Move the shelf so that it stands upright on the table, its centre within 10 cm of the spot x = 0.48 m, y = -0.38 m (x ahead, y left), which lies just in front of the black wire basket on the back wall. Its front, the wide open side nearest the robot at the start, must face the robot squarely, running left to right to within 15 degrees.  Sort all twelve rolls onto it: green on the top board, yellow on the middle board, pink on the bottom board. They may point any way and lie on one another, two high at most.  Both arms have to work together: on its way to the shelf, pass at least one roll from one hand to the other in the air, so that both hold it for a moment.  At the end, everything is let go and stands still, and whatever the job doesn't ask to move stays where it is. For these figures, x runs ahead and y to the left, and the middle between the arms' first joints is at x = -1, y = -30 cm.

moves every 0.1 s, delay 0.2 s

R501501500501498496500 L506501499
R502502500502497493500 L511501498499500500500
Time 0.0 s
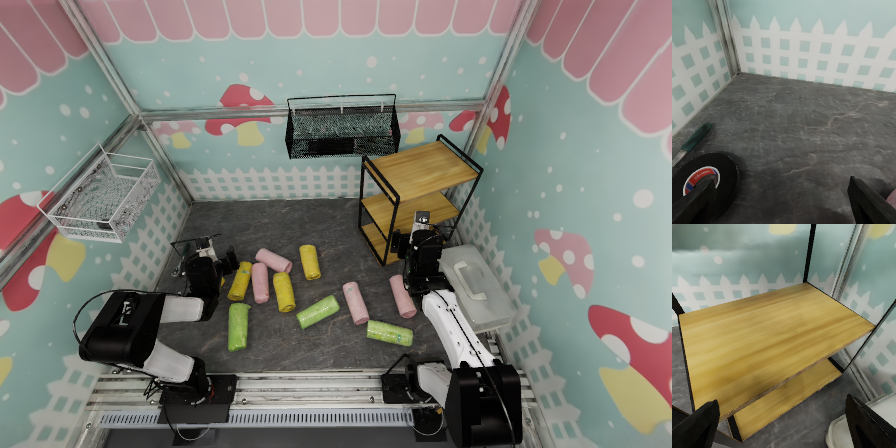C550 R560664378516537591599496484093 L396697382471527592595499530094

R504502501503495489500 L518502497498500500500
R504499502505494487500 L520503495497499499500
R503495503507492484460 L522501494497497499486
R502493503508491482460 L522499494497496499486
R501492503509490480471 L524495495498496499492
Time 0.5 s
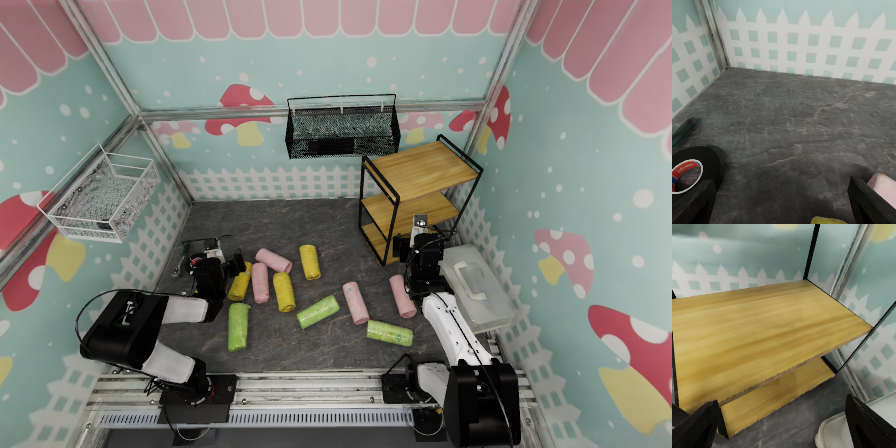C550 R561667378517536592598484488075 L404699381475532591596501526088

R500491504510490479492 L525493497499495498500
R499490504511489478500 L528492497499495498500
R498490504511488477500 L529494496498494498500
R498491504511488476500 L530496495497494499500
R497491504511487475500 L531498494496494499500
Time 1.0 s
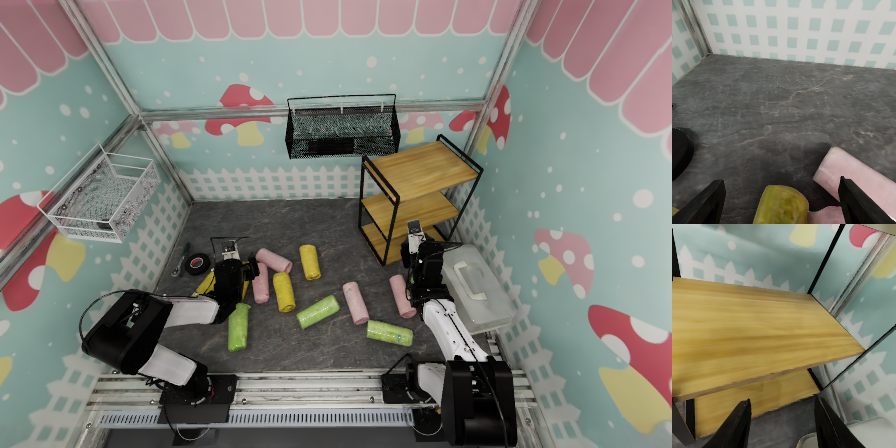C550 R562669378514527595593462498047 L418700378477536590597501524080

R495491504511487475500 L531502492495494499500
R494491503512487474500 L532506492494493500500
R493491503512486474500 L532507491493493501500
R493491502512486473500 L532507491493493501500
R493490502512486473500 L531506491494494501500
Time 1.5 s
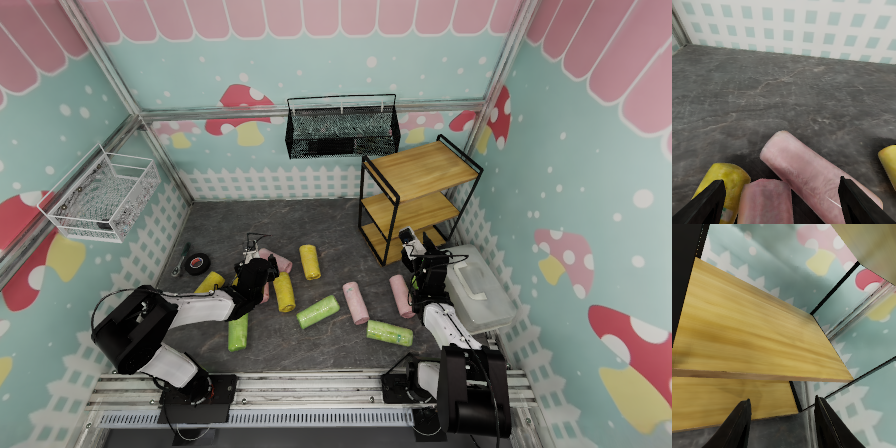C550 R562671378507518598580440505047 L434700376478541589597500524080

R491491501512486473500 L531507490494494501500
R491493501512486473500 L530507490494494501500
R491495500512486474500 L530506491494494502500
R491496500511487474500 L529505491494494502500
R491496499511487474500 L528505491494494502500
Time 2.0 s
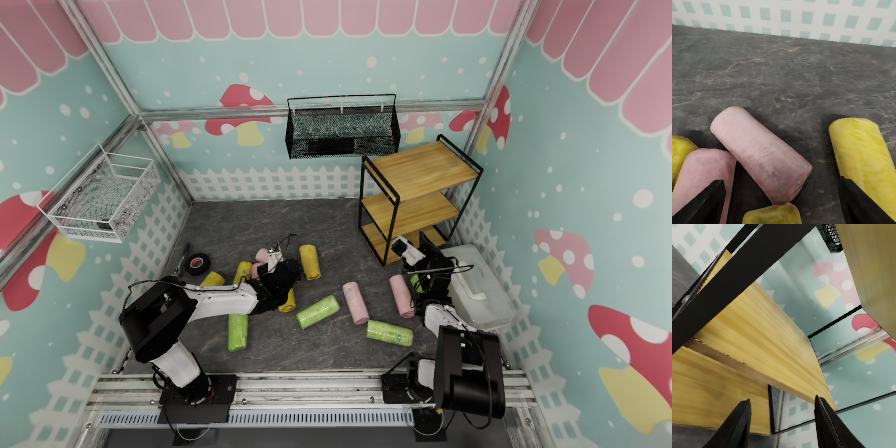C550 R562673379496509600557418510047 L452702373479548585597500524080

R491496499511487475500 L525506490495495503500
R492498499511488476500 L524506490495495503500
R492500498510488478500 L520506491495495504500
R492500498509489480500 L518504493496495504500
R493498498507492484500 L509502495498496504500
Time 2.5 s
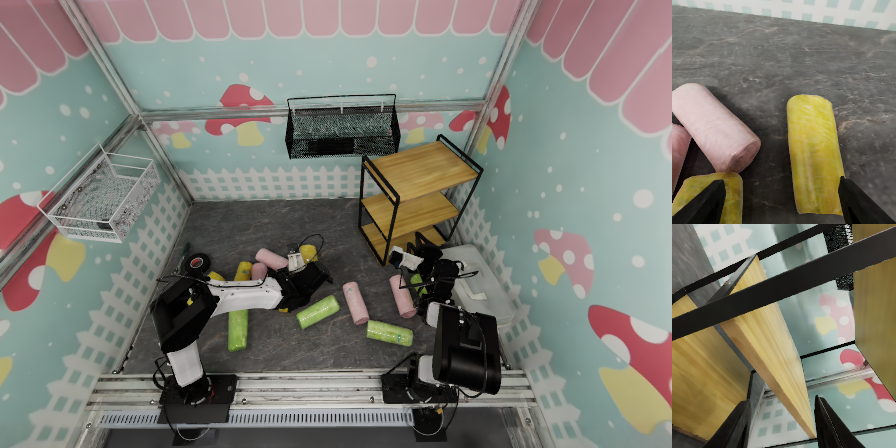C550 R560675379483503598528404508047 L469704370479556581597500525080

R494499498507493486500 L506502495498496504500
R495500498506494488500 L504501495499497504500
R497502499504495490500 L506500497499497504500
R497502498504495491500 L505500497499498504500
R497501499503495492500 L504500498499498504500
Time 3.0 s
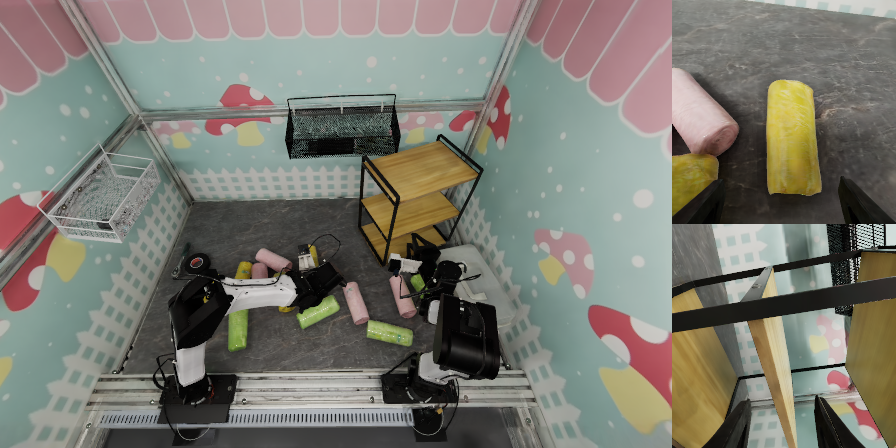C550 R559676379475501597512401504047 L475705368478558578596501526080

R498502499503496492500 L503501498499498504500
R498502499503496493500 L505501498499498504500
R498502500503496493500 L505501497500498504500
R499501500503497495500 L502501498500498504500
R498499500502498496500 L498500498500498504500
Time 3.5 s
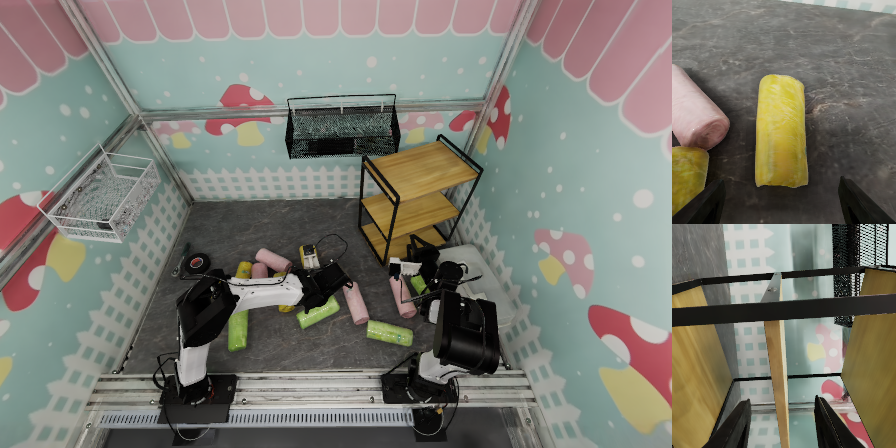C550 R559678378471501596503400502047 L479705367477560577596502527080

R499497500502499498500 L496499499500498504500
R499497500 L497498500501499503500
R499497500 L497498500501499503500
R500497500 L497499501501499503500
R500498500 L497499501501499503500
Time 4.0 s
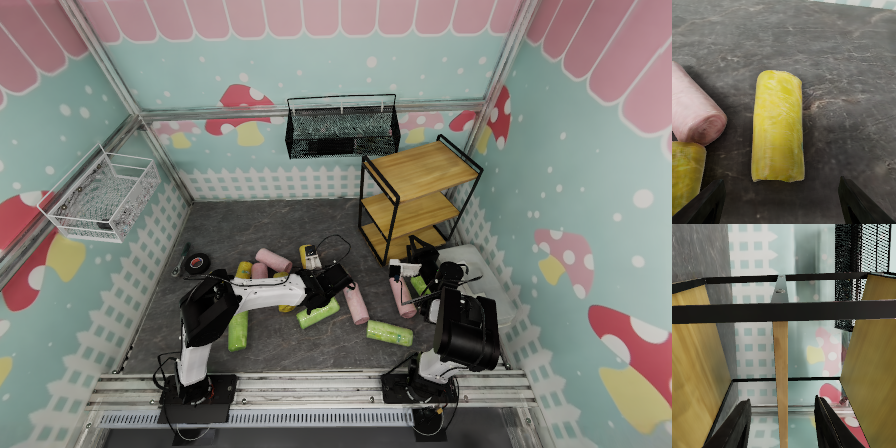C550 R559678378470500595501400501047 L479706367477560577596502527080

L498498501501499503500
L498499501
hold
hold
hold
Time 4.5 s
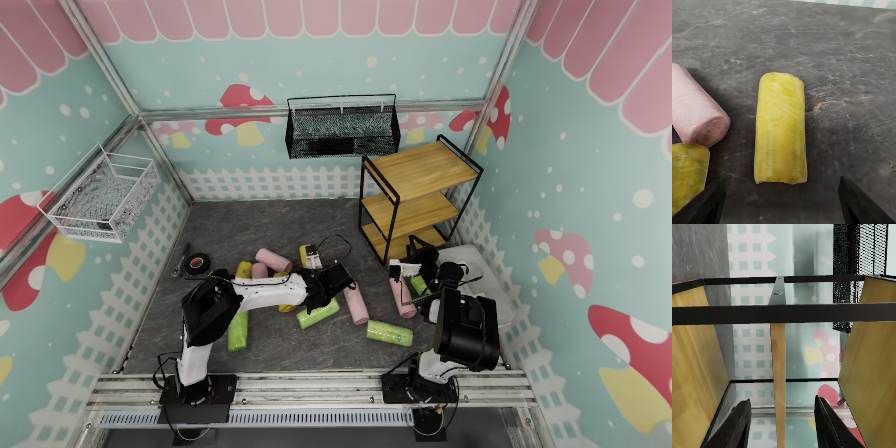C550 R559678378469500595500400500047 L478705367475559577596505528080

hold
hold
R496501514 L498514506
R492503528 L496527513
R491504533500501500500 L495533515
R491503533 L492536517500501500500
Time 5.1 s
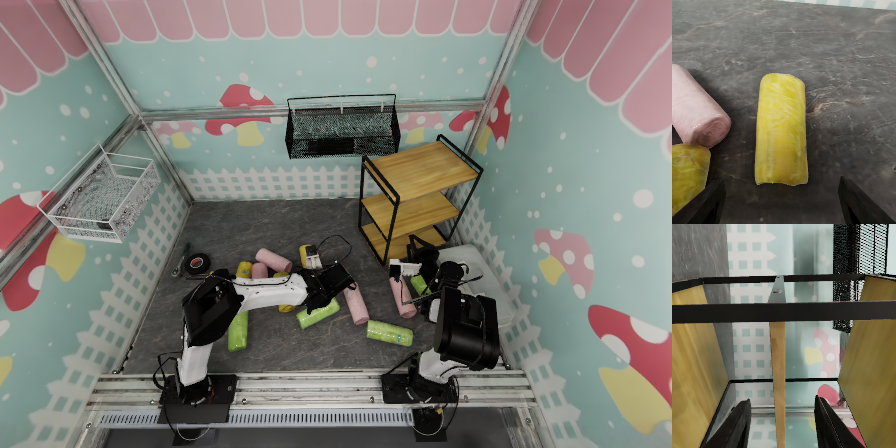C550 R558678381468500595500400500047 L479707368475558577596504528080

R493502530501504500500 L493533518
R496500526501504500500 L497525515500502497500
R497501520500504500500 L500519512500502497500
R500501511500504500500 L501512508499502497500
R501502506499503500500 L501507505499502498500
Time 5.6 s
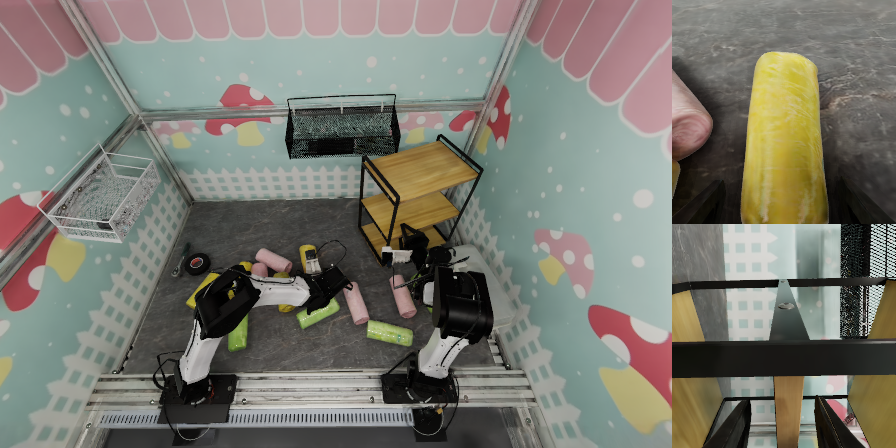C550 R554679392468499595500400499047 L476719373473557577596506529080

R501504503 L500506502498502498500
R500504503 L499506501498502499500
R500504503499502500460 L498507501497502499460
R500504503499502500460 L497507501497502499460
R500504502499502500473 L498506500498501500460
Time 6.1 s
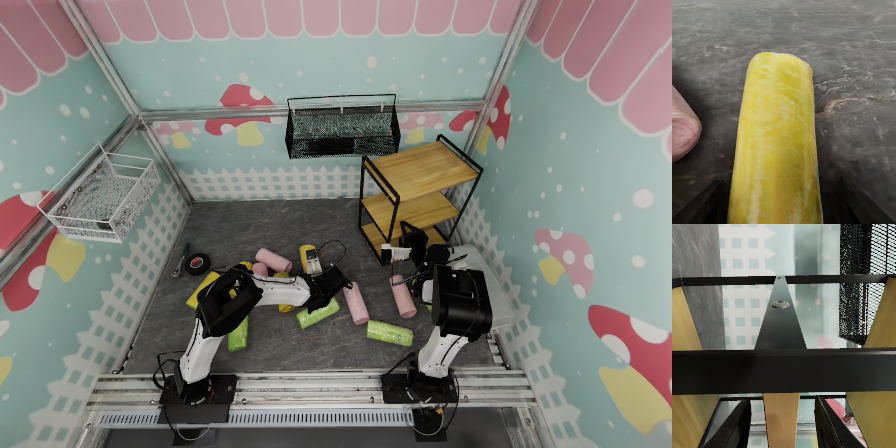C550 R554678393469499595500400499027 L477719374475557578596504528062

R500504502499501500489 L498505500498501500460
R501504502498501500489 L499504499498501500460
R501504501498501500489 L499503499498501500460
R501504501 L499503498498500500460
R501504501 L499502498
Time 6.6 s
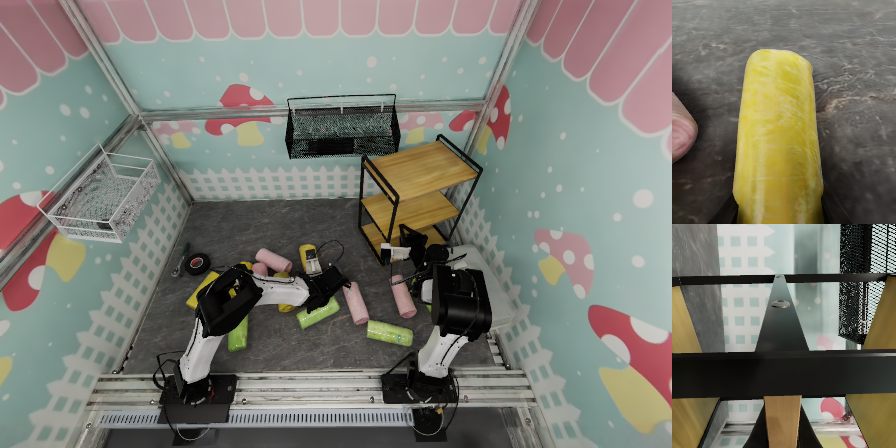C550 R554678394470498595500400498011 L476720374475557578596504527043

R501504501 L499502498
R492503497498498500490 L499495496
R483502493498494500490 L500487495
R476502489498493500490 L501472492
R469502484499491500490 L502458489
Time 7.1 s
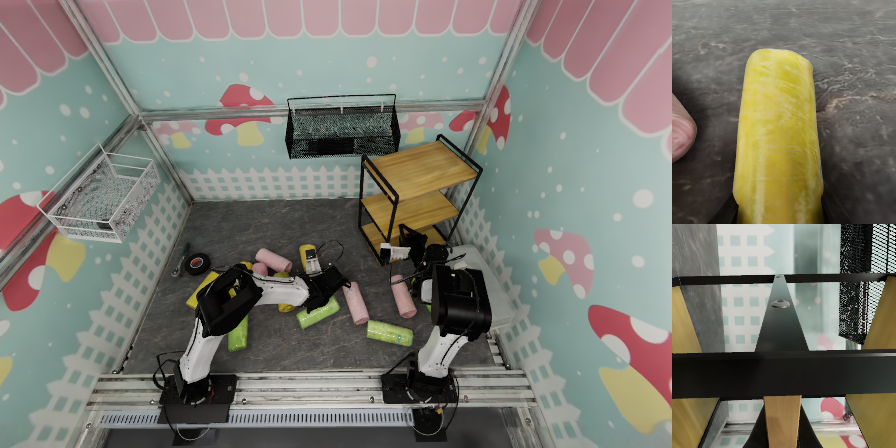C550 R554678394471498596500400498011 L476720374476558578596504527043

R462502481499489500490 L505446488
R464502481499487500490 L506449493503500498490
R457502476498486500490 L506452496506500496490
R449502472498486500490 L501459496507500496490
R442502467499486500490 L497460496507501496490
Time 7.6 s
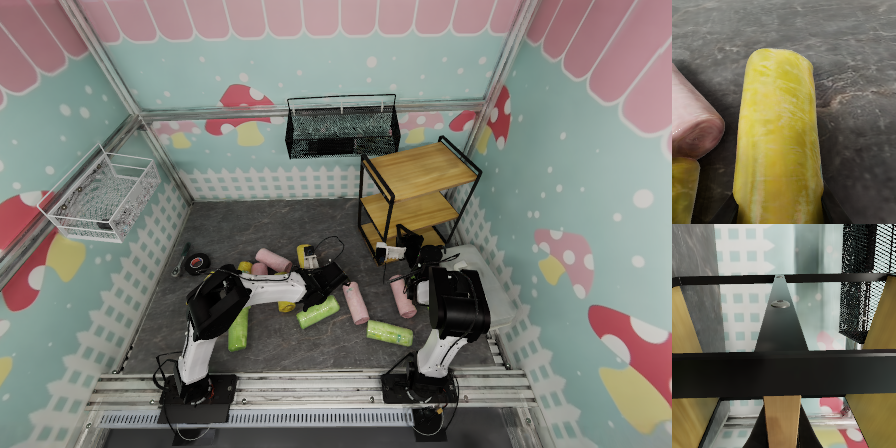C550 R551678394476499597500400499011 L475712370474562574596509526043

R439502466499485500490 L493459495507502496490
R439502467499484500490 L491456494508503496490
R440502468499484500490 L490454494508504496490
R441502470499484500490 L490451494509504496490
R442502471499485499490 L489450495509505495490
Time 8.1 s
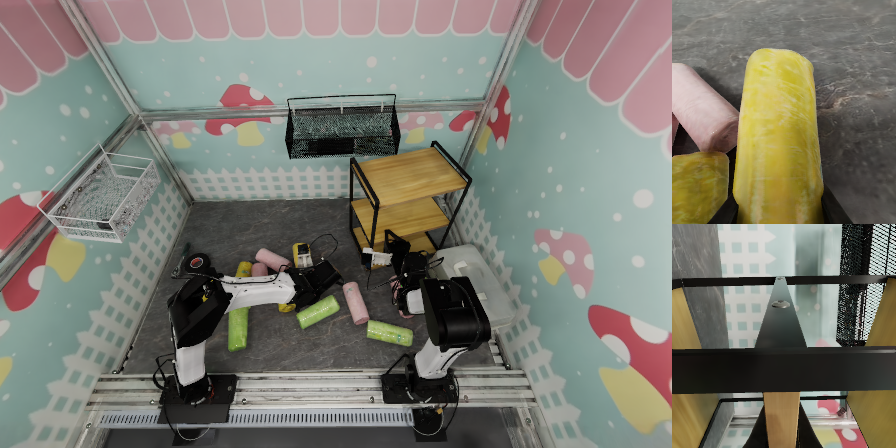C550 R539678387478499598500400499011 L470705366477563574597508523043

R442502473499485499490 L487448496510505495490
R442502474499486499490 L485448496510505495490
R442502477500486499490 L485446498511505495490
R442502479500487499490 L485446497511506496490
R441501484500488499490 L484446497511506496490
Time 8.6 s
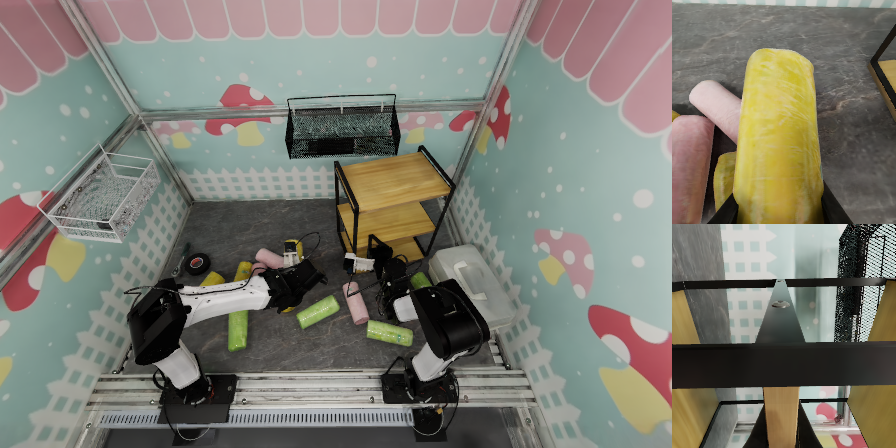C550 R527678383480499598500400499011 L463695362484562577599506516043

R441501488500489499490 L483446497511506496490
R441501493500490499490 L483447497511506497490
R441501495499491499490 L483449497511506498490
R442501496499493499490 L483451496511506499490
R443502497499493498490 L482453496511506499490
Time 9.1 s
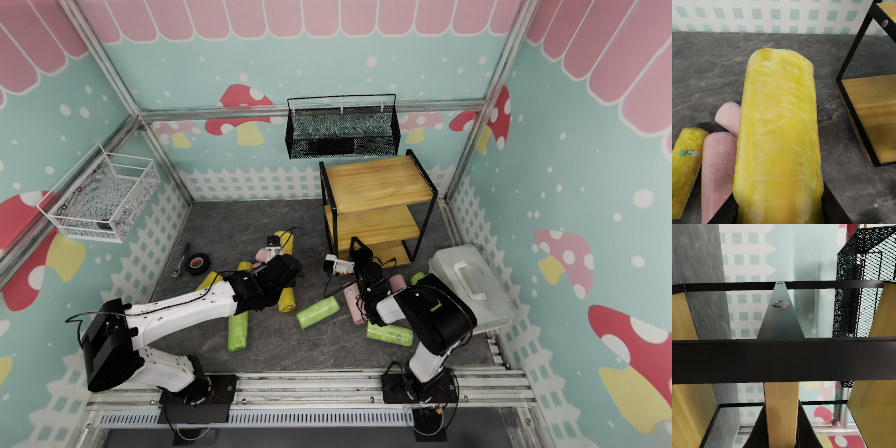C550 R511678382485499599500400499011 L456680360494557582600501506043

R445502498499494498490 L483455496511506499490
R446502498499494498490 L484456496512506499490
R446502498499494498490 L486458497511505499490
R445502497499494498490 L487460497511504499490
R445502496499493498490 L489463499511503499490
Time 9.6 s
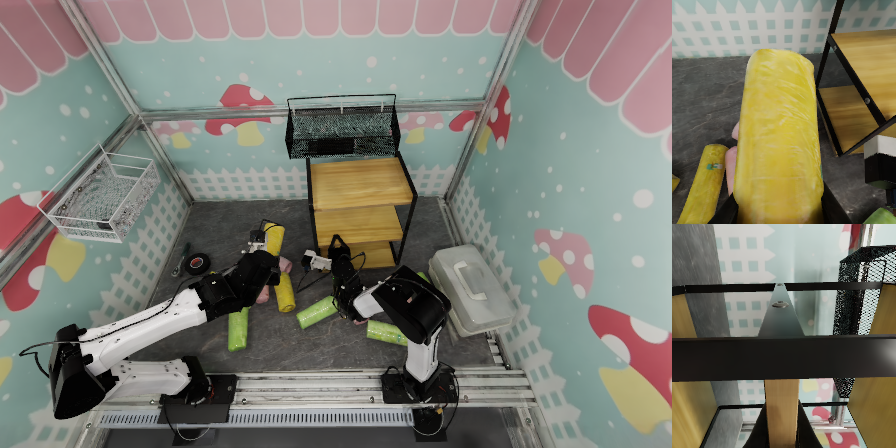C550 R497678384494499600500400499011 L449669357501551586600502497043

R447502495499492498490 L490466499510502498490
R454502494499490498490 L493471500509501498490
R458502493499489498490 L495475501508500497490
R459502493499488498490 L497478502507499497490
R462503493499487497490 L498479502507499496490
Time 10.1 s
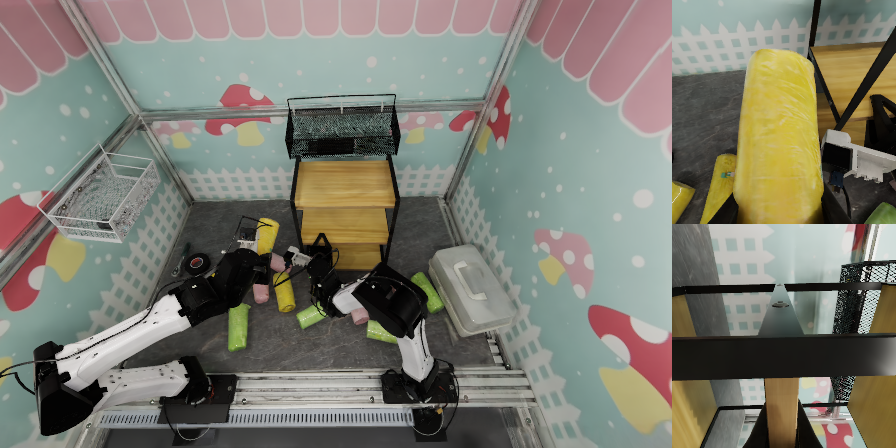C550 R487678386503499600500400499011 L446663357505548588600504493043

R470502493499489497490 L498479502507498496490
R477502493499490498490 L498478502507498496490
R481501493499491498490 L498479502507498496490
R484501493499493498490 L499482503506498496490
R487501493499494498490 L500485503505498497490
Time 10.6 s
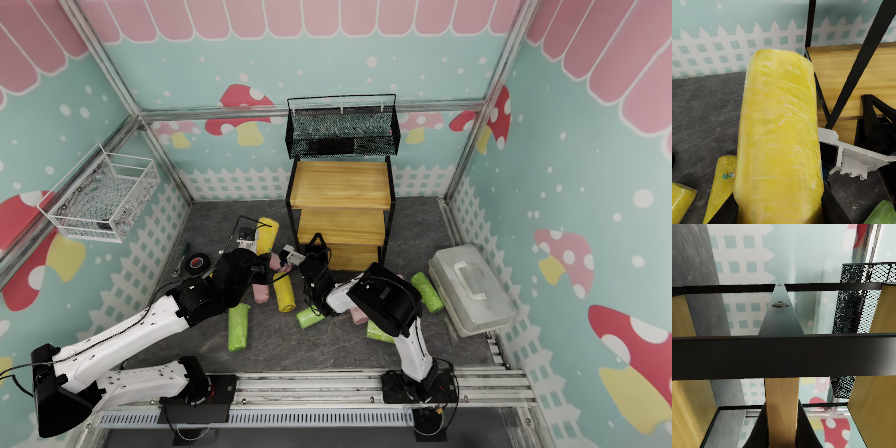C550 R485678386506499600500400499011 L445662357505547588600504492042

R491501494499496498490 L501490502504499498490
R492501494499497498490 L501493501
R492501494499496498490 L501495501
R491501494499496498490 L500497500
R491501494499496498490
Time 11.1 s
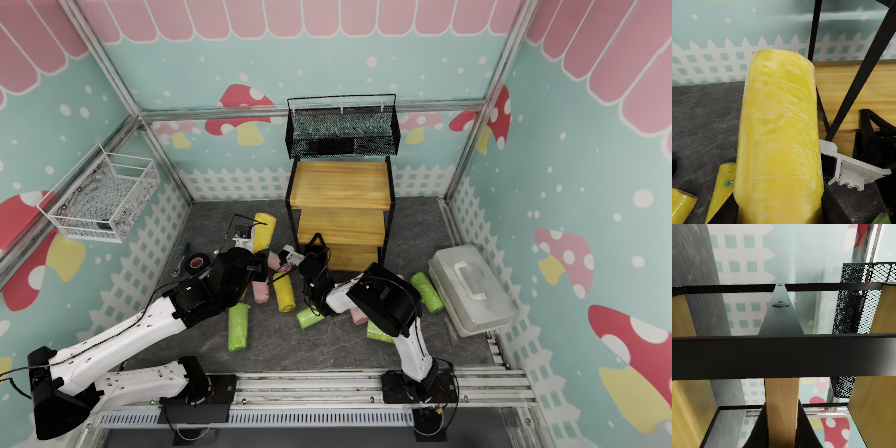C550 R485678386507499600500400499011 L445659358504543590600502494042

R491501494499496498490
R491501494500496498490
R492501495500496498490
R493501496500496498490
R494501497500496498490
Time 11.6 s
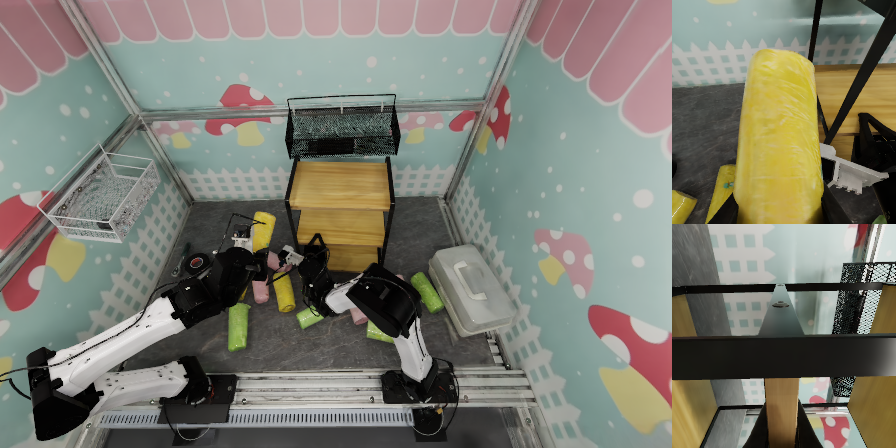C550 R484678385507499600500400499011 L445658358505542591600501494042

R494501497500496498490
R495501498500496498490
R495501498500496498490
R495500499499496498490
R496500499499497498490
R496500500499497498490
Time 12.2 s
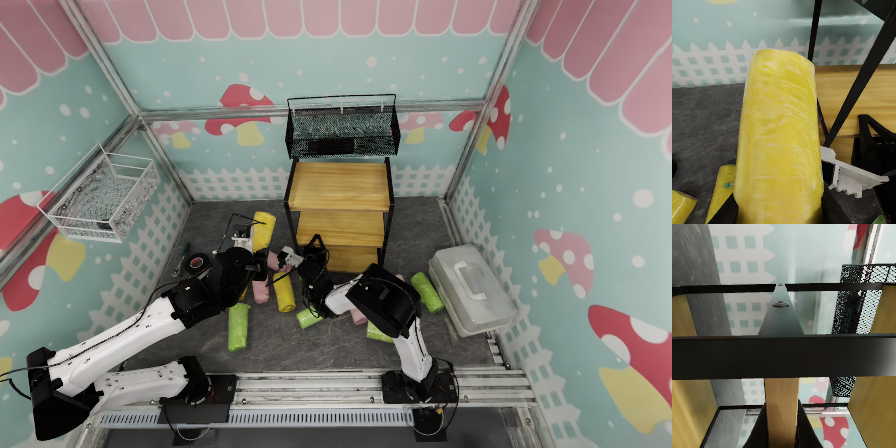C550 R484678384507499600499400499011 L445658358505542591600501494042

R496500500499497498490
R496500500499497498490
R496500500499497498490
R496500500499497499490
R496500500
R497499500
R497499500
R497499500
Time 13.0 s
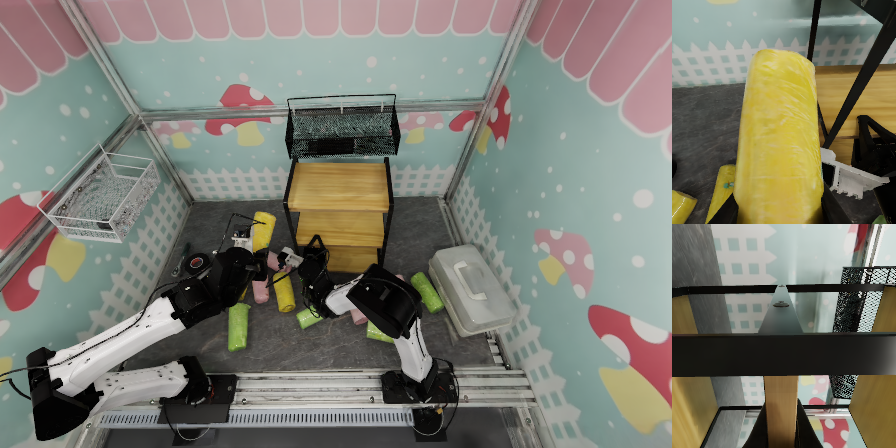C550 R484678384506499600499400499012 L445658358505542591600501494042

R497500500
R498500500
R498500500
R498500500
R498500501
R498500501
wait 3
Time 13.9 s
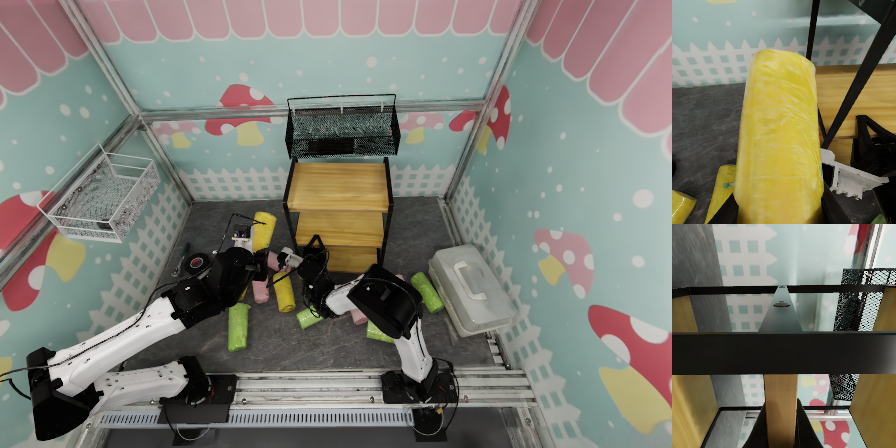C550 R484678384505500600499400500012 L445658358505542591600501494042

hold
hold
hold
hold
hold
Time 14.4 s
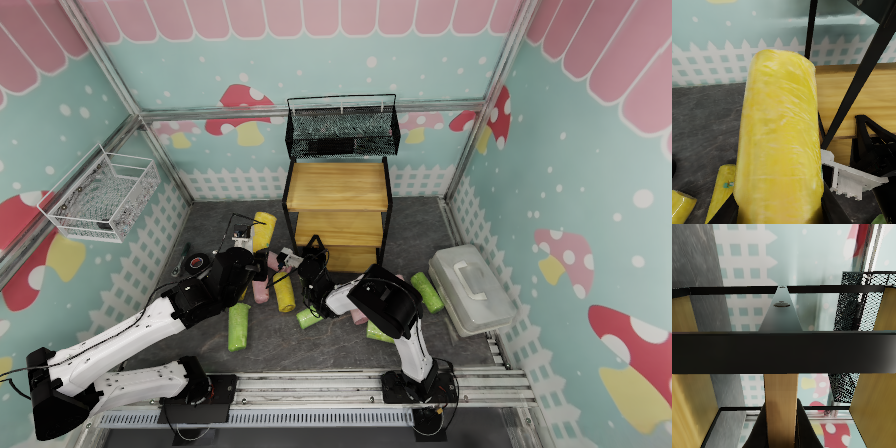C550 R483678384503500600499400500012 L445658358505542591600501494042

R501500500501501499531
R501500500501501499531
R505499501501504503524
R522494506502512510500
R528493509503515511500
R527493508503515511500
R524493502503514511500
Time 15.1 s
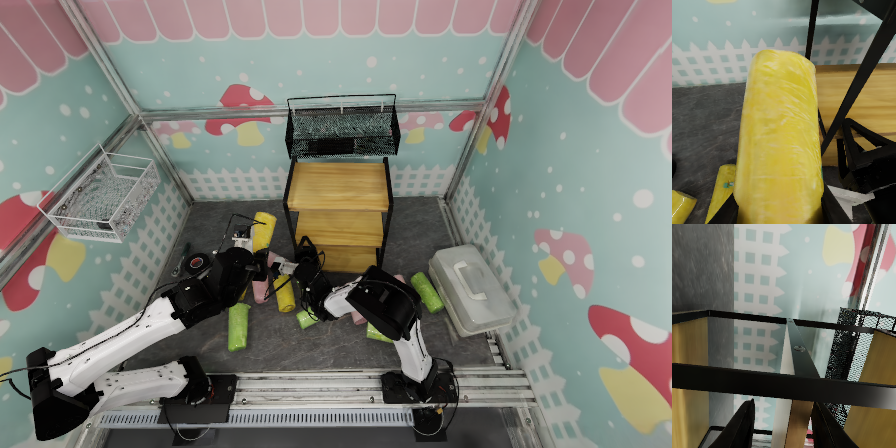C550 R476680382490502599488401501041 L445658358505542591600501494042

R520495496502512509500
R516497483501510506500
R515499473500509504500
R513498460500508503500 L503499499
R513490454502508504500 L506498498
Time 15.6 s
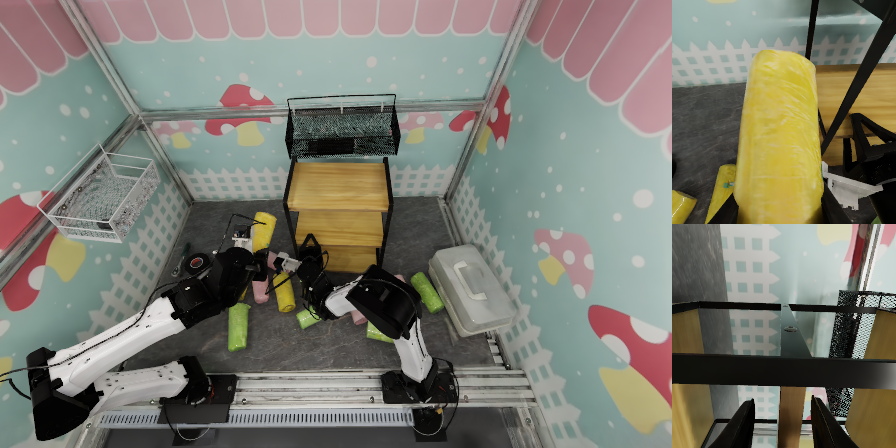C550 R479681380496501600494400501041 L445658358505542591600501494042

R515487460502509505500 L506498498
R521490468499513510500 L509497497501498500490
R528494473495516514500 L510498497501496500490
R533499473491518518500 L514498497502495501490
R535504470489519518500 L514497497502495501490
